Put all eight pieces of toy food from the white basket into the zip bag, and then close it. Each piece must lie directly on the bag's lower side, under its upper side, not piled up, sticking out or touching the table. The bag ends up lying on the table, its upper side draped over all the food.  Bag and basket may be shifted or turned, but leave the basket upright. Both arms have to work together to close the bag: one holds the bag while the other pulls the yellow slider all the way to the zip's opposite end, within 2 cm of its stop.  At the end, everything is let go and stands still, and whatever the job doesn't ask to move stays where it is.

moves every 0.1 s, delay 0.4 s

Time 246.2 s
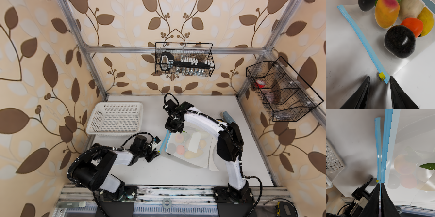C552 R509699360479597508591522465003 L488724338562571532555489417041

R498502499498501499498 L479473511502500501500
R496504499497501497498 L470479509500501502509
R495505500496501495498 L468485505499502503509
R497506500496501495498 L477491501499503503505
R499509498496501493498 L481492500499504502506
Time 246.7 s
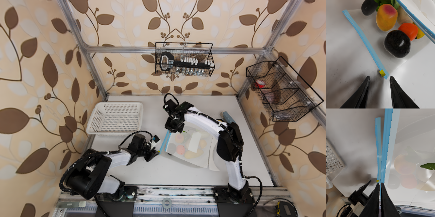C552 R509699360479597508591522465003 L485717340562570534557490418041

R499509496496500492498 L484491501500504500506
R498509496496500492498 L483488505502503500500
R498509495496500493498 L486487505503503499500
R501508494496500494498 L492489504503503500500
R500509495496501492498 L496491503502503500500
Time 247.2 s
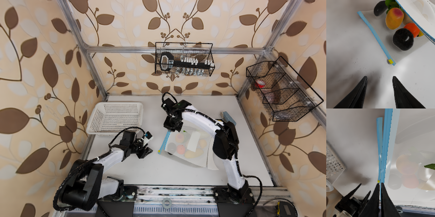C552 R507700362482598506591519464003 L475714341560573533558488419055

R498510495495500491498 L499493503502503500500
R498512495495500490498 L499492505
R500513494495500489498 L499492506
R502512493495501489498 L499492507
R502511493495501490498 L499494506
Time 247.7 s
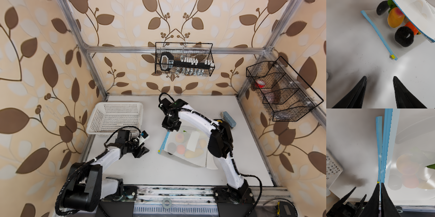C552 R506701363487599504592513464003 L471713341561572532556488418055

R503510492495501491498 L500497503
R504509492495501492498
R505507492496501494498
R505506491497501495498
R504506491497501495498
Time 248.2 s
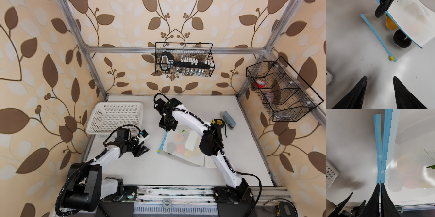C552 R504704364495600501593505464003 L471711342562572533556490417055

R504506492497501496498
R503505493497501497498
R502505495497501498498
R501504496
R500504497
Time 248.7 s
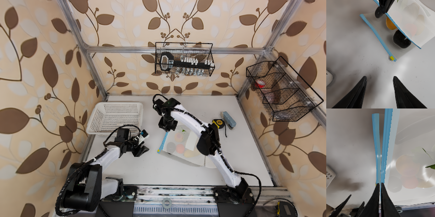C552 R504704364498600501593502464003 L471711342562572533556490417055

R499501498
R498498498
R498497498
R499497498
R499498499
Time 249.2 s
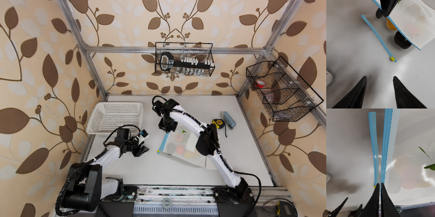C552 R505706363501600499593498463003 L471711342562572533556490417055

R499498499
R499498499
R499498499
R499498499
R499498499
R499498499
R499498499
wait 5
R500498500501500500526
R500499500501500500526
R501499501501500500518
R502499502
R502499503
R502498503
R506485501504498502500
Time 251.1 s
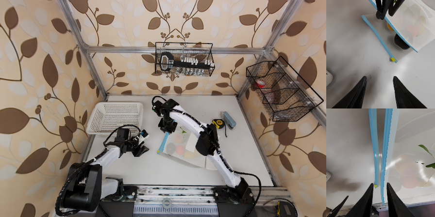C552 R504706362500600497593499463027 L471711342562572533556490417055

R511473499505497505500
R521466496505496507505
R526465496506495509505
R530473496504496509500
R532481497503496508507
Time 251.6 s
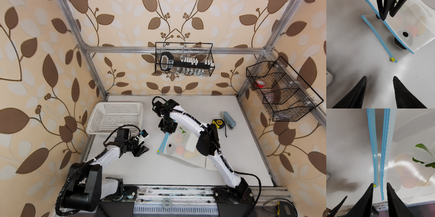C552 R506705360500600496593498463028 L471711342562572533556490417055

R530486497503496508507
R531487494502496507500
R520490497502496506500
R521489497503496506506
R524490495502497506506
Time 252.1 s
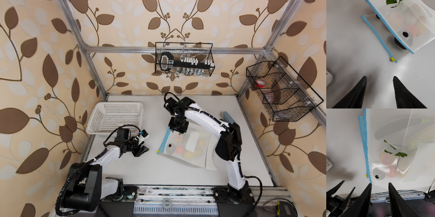C552 R520692354493600500594507466039 L471711342562572533556490417055

R533489491501497506500
R524489496502498505500
R523488496503498505506
R525489494502498505506
R530490490501499505500
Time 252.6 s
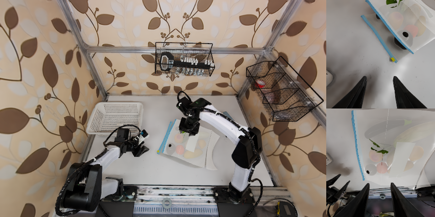C552 R533687349487599502593513467044 L471711342562572533556490417055

R526490495501499504500
R521492494501499504506
R517496494500498503506
R517499493
R514497496500499502500
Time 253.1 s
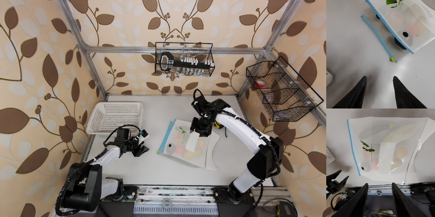C552 R545680345481598507591520465050 L471711342562572533556490417055

R511498497
R509499497
R508500498499499501500
R508501498
R508501498499500501500
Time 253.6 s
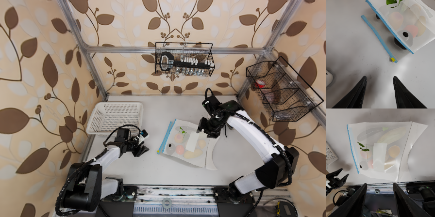C552 R551677343478597509591523465055 L471711342562572533556490417055

R508500499
R505501500
R502502501
R500504502
R500504502
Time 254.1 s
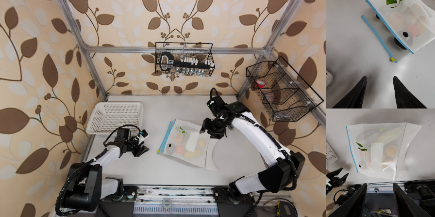C552 R554675341478597510590524464055 L471711342562572533556490417055

R500504502
R500504502
R500504502
R499503502
R499503502
R499503502
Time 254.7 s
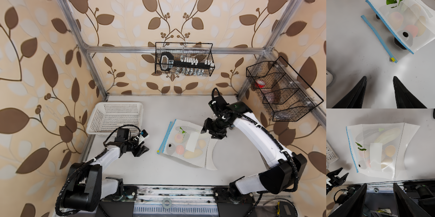C552 R555675341477597510590525464055 L471711342562572533556490417055

R499503502
R500502501
hold
hold
hold
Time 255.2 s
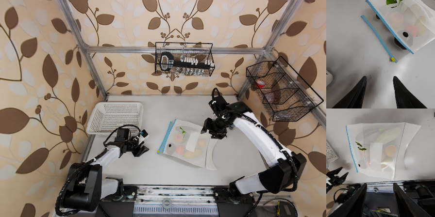C552 R555675341477597509590525465055 L471711342562572533556490417055

hold
hold
hold
hold
hold
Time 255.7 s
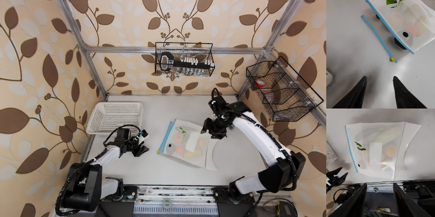C552 R555676341477597509590524464055 L471711342562572533556490417055

hold
hold
hold
hold
hold
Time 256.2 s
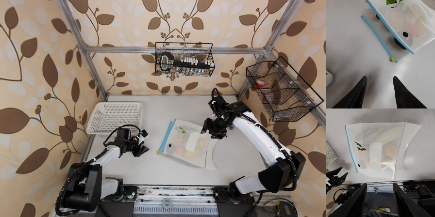C552 R555676341477597509590524464055 L471711342562572533556490417055

done
